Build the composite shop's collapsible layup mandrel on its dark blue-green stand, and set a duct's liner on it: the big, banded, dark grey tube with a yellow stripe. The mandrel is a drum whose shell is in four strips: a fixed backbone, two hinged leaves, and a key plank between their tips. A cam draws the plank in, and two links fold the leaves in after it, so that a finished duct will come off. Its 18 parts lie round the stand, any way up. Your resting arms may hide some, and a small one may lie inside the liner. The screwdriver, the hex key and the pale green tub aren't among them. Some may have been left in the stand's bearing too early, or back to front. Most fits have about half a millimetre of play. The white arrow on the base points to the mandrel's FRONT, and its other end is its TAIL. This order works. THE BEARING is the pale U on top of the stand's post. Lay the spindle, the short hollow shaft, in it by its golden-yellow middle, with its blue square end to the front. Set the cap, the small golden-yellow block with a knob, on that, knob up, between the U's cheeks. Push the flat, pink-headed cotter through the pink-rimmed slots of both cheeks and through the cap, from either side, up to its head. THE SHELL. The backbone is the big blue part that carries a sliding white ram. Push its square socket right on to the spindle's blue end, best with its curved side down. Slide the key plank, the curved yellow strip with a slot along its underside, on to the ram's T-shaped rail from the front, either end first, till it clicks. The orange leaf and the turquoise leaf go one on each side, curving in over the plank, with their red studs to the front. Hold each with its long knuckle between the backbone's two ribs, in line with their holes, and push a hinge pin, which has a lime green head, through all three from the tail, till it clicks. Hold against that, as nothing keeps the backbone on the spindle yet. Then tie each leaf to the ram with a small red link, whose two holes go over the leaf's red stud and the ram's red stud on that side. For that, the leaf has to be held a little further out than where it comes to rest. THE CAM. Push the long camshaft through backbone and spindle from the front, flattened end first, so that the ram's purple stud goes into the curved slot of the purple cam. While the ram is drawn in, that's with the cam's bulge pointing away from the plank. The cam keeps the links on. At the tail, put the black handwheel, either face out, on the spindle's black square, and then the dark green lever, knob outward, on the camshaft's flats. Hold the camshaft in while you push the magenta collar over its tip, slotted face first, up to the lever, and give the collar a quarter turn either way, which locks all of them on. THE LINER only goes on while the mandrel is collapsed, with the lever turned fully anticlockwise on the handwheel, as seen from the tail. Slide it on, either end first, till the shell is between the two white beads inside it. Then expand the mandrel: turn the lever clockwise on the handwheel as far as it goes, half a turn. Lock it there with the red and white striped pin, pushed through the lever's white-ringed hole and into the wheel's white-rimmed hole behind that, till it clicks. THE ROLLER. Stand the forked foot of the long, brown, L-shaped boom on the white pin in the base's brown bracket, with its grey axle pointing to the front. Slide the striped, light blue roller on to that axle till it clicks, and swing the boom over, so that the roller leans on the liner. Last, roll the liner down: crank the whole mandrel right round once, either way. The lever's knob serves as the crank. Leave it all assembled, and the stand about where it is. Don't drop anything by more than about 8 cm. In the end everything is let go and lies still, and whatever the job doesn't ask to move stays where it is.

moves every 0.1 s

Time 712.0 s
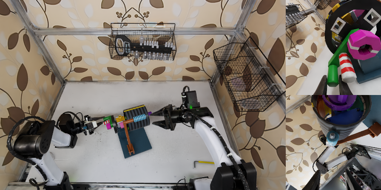C552 R508666341409539513523575438039 L445697359591508541528562427018

L501493501
L501497500
L501498499
L501499499
hold
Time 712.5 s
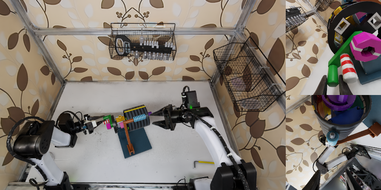C552 R508666341409539513523575438039 L445695360591507541528563428018

hold
hold
L502501499
L502501499
hold
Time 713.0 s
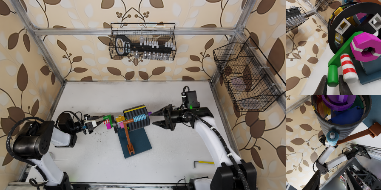C552 R508666341409539513523575438039 L445695360591507541528563428018

hold
L500495499500503498500
L501489498501505497500
L501485499499505496500
L502483498497505495500
